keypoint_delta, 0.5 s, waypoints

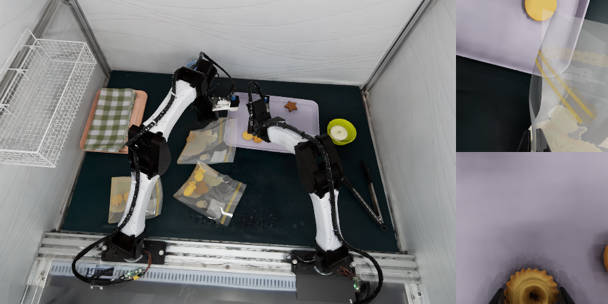R 151 941 620, 9 79 61, 99 -1 -13, 39. L -33 840 571, 32 95 4, 12 0 -99, 4. Camera 961, 2 88 47, 100 -2 0

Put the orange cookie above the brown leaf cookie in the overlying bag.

R503461489504498503495499504 L500498499500500507501500498
